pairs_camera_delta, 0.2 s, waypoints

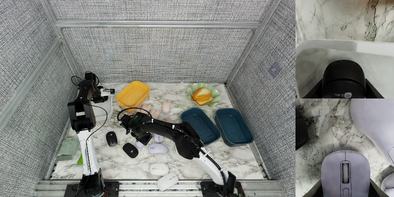R -28 242 921, 10 52 85, 80 46 -38, 59. L -325 -9 1093, 9 26 96, 17 95 -27, 61. Camera 881, 1 -63 -77

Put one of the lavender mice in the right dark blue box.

R: position x=+1 y=-3 z=-9 rotation rx=-0.5 ry=+0.4 rz=+0.3 grip=-21 | L: position x=+0 y=-4 z=-6 rotation rx=-0.5 ry=+0.3 rz=+0.3 grip=+14
